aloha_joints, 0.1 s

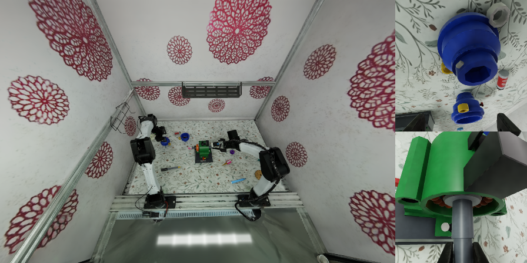R joints 17 100 59 -13 -42 -71, 357 -73 106, 24 77 -59, 91 4 42, 18. L joints 11 126 113 -70 22 -87, 458 326 110, 18 -35 -92, 98 13 15, 70. Camera -137 65 878, 65 -1 -76, -2 -100 0
[0.190, 2.203, 1.972, -1.221, 0.389, -1.520, 0.76, 0.299, 1.744, 1.032, -0.223, -0.741, -1.238, 0.19]

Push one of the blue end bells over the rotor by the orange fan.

[0.205, 2.294, 2.143, -1.340, 0.268, -1.851, 0.76, 0.299, 1.744, 1.032, -0.223, -0.741, -1.238, 0.00]
